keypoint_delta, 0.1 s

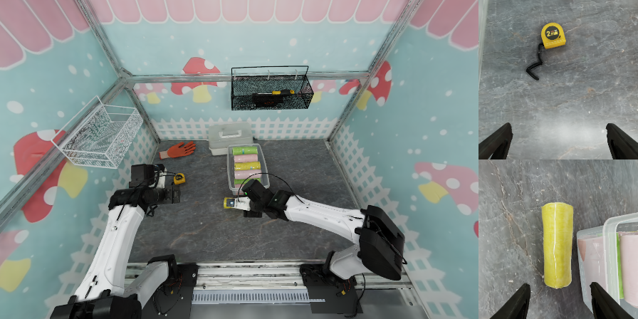R 29 694 307, -39 83 39, 5 -41 91, 61. L -297 625 315, -4 87 48, 100 0 8, 93. Camera 797, 0 78 62, 100 0 0

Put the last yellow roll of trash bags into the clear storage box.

R495509505502499503501503495 L500500500504500500495500500
